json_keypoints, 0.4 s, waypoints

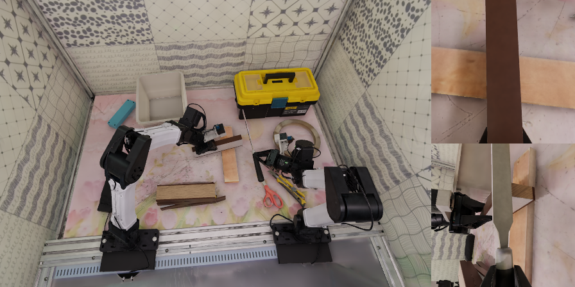R 282 -175 96, 51 79 -34, 9 -44 -89, 18. L 358 -4 54, 12 -63 -76, -98 -18 -1, 22. Camera -158 9 920, 52 -2 -85, -4 -100 0
{"right": {"points": [221.0, -270.3, 136.1, 280.1, -166.8, 112.4, 283.6, -183.3, 78.8]}, "left": {"points": [343.6, 71.9, 145.4, 337.3, -7.9, 53.5, 378.6, -0.4, 53.8]}}

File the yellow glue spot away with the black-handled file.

{"right": {"points": [218.0, -272.6, 130.4, 276.0, -172.9, 95.8, 277.0, -181.7, 77.9]}, "left": {"points": [343.0, 72.1, 145.7, 347.9, -5.9, 54.2, 367.6, -2.3, 54.3]}}
